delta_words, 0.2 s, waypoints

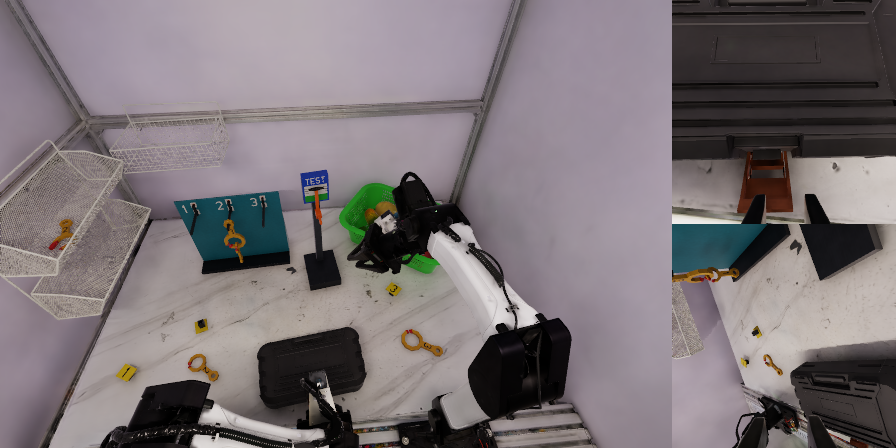R 40 569 439, -70 70 18, 67 72 -21, 24. L -35 752 186, -10 71 69, 99 -1 16, 19. Camera 822, -1 72 70, 100 1 0

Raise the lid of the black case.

R down 1 tipaway 0 open 1 L left 13 up 4 away 9 tipaway 5 ccw 1 tipleft 1 open 1
